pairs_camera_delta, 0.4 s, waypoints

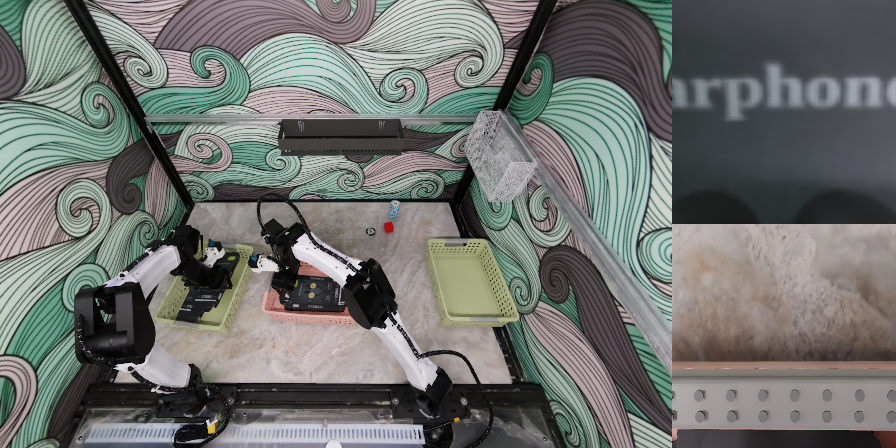R -166 182 908, -27 63 73, 10 -74 67, 74. L -367 195 896, 22 53 82, 97 -5 -23, 70. Camera 883, -1 -65 -76

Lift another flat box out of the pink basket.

R: position x=-9 y=+12 z=+31 rotation rx=+2.5 ry=+0.5 rz=+1.5 grip=-1 | L: position x=+0 y=+26 z=+32 rotation rx=+1.0 ry=-0.1 rz=+0.3 grip=-5
